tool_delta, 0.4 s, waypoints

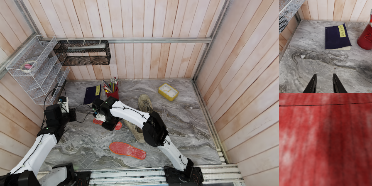R -166 780 384, -9 100 2, 41 2 91, 16. L -412 710 461, -9 52 85, 99 0 11, 30. Camera 869, 0 76 64, 100 0 0

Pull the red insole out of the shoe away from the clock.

R471504550498483500484 L500500500500500500501
